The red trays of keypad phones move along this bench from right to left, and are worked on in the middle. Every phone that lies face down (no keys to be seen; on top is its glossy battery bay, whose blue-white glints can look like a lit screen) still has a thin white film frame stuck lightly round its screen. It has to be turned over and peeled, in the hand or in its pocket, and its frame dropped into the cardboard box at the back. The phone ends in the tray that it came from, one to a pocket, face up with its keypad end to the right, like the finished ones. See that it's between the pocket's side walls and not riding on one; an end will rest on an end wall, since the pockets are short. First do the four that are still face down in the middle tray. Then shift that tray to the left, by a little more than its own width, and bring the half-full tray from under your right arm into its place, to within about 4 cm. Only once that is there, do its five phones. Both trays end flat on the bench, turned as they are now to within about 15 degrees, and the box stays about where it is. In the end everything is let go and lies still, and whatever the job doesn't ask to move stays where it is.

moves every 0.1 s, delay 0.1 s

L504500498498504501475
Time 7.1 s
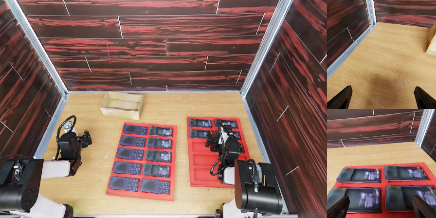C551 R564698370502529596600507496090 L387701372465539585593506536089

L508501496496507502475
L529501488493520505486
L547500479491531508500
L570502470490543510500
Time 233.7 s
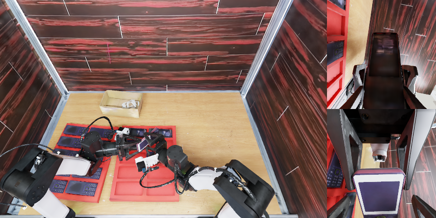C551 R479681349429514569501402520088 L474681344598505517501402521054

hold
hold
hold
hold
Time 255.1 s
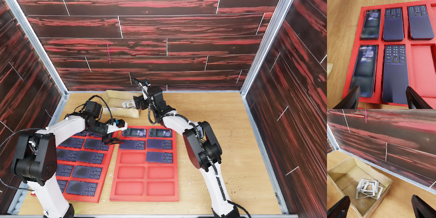C551 R473678415452533581586501551088 L449702370571569510503510401065

R567507449491506495500 L498510528496503500500
R566508448493507496500 L498502508497503499500
R566507448494508497500 L499499501498502499500
R567508447495509498500 L499499498498502499500
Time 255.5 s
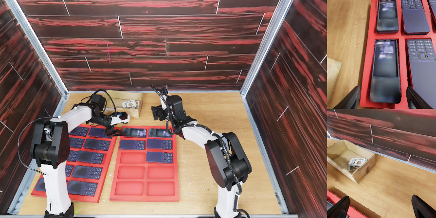C551 R497679397461542582590501543088 L449706381571570506501508400065

R568508449496510499500 L498500498
R568508449498511499500 L499500498
R568510449499512500500 L499499500
R562510452500512500500
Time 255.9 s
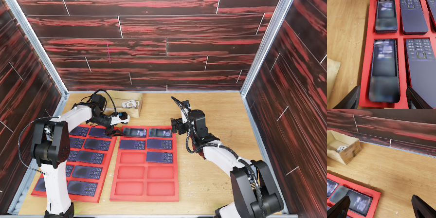C551 R521680379472544585595501532088 L449706381571571505501507400065

R558510456501512500500
R539509470500509500500
R524510480499506500500
R509511491497502500500
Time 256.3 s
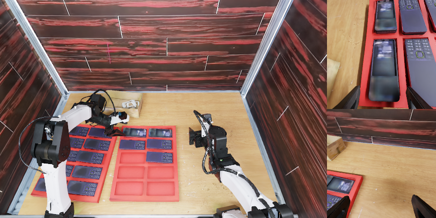C551 R539680365483539590598501518088 L449706381571570504500506400065

R503514495496500499500
R501511498496500499500
R499509499496499500500
R499508500496499500500
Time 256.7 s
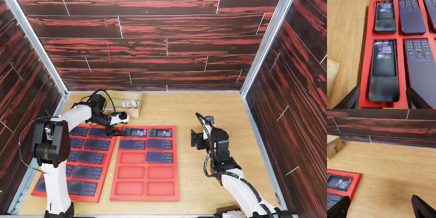C551 R541681364485539591599501516088 L449706381572570504500506400065

R499508500496499500500
R500508500497500499500
R500507500497500499500
R500504500
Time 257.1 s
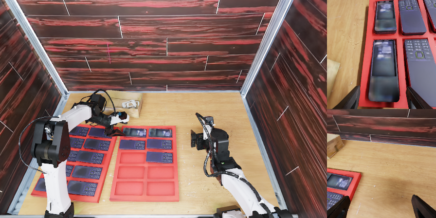C551 R541682364484541590599501517088 L449706381572570504500506400065

R500502500
hold
hold
R500497501
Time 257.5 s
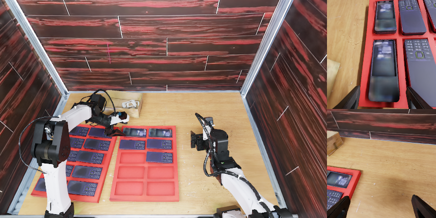C551 R541684363484543589599501517088 L449706381572570504500506400065

R500497501
R499497501
R499497501
R499497501
R500498501
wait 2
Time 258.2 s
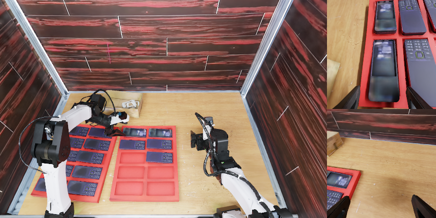C551 R541683363484543589599501517088 L449706381572570504500506400065

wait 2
L500501500
L500505500499500500500
L500509500498500500500
L499516499496500500500
L499520499495500500500
L500519500495500500500
L500515500496500500500
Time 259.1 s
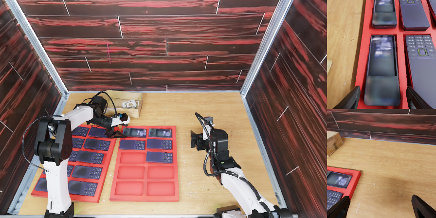C551 R541683363484543589599501517088 L449711380571570501500501400065

L500507501
L500504500
R500499500 L500504499
L500504500
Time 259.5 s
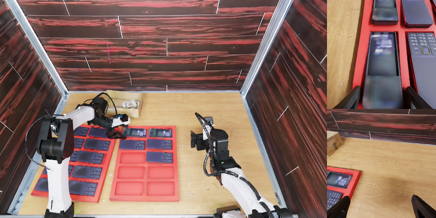C551 R541683363485543589599501517088 L449713381571570499500499400065

R500499500 L500504500
L500504500
R500499501 L500504499500500501460
L500504499500500501460
L499504498499500501460
L499504497499500501460
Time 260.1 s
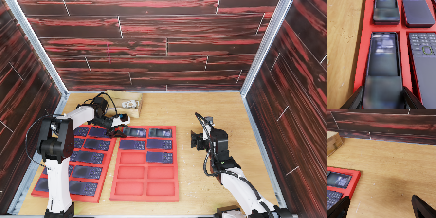C551 R541683363485543589599501517088 L449713381572570500500500400053

R500499500 L499500497500500501460
L499495498
L500474497505498500490
L500453498510497499490
L506427490511489494490
